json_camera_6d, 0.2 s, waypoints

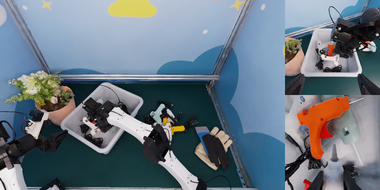R -214 161 894, -23 36 90, 65 75 -14, 34. L -334 127 641, 44 -31 84, 87 38 -32, 90. Camera 895, 1 -65 -76
{"right": {"position": [-0.214, 0.161, 0.894], "rotation": [0.727, -0.552, 0.408, 0.646, 0.751, -0.135], "gripper": 0.034}, "left": {"position": [-0.334, 0.127, 0.641], "rotation": [0.216, -0.872, -0.439, 0.870, 0.376, -0.318], "gripper": 0.090}}

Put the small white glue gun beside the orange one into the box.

{"right": {"position": [-0.222, 0.176, 0.912], "rotation": [0.746, -0.548, 0.380, 0.631, 0.763, -0.139], "gripper": 0.000}, "left": {"position": [-0.335, 0.126, 0.640], "rotation": [0.217, -0.871, -0.441, 0.870, 0.378, -0.318], "gripper": 0.092}}
